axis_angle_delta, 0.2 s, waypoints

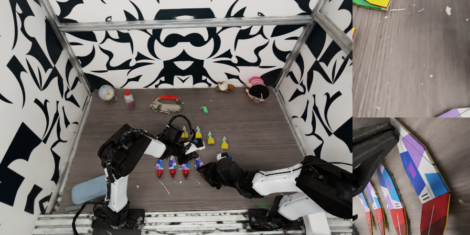R 184 -30 38, 44 64 -63, -36 -52 -77, 34. L 273 -10 15, 8 -76 -64, -99 -10 -1, 2. Camera -148 70 882, 60 1 -80, 1 -100 -1

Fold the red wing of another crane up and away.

right position: 0.2 0.2 0.6; rotation: 0.08 -0.13 0.99 0.8; gripper: 3.4
left position: -0.4 0.3 -0.6; rotation: 0.63 0.78 0.00 1.5; gripper: 0.2
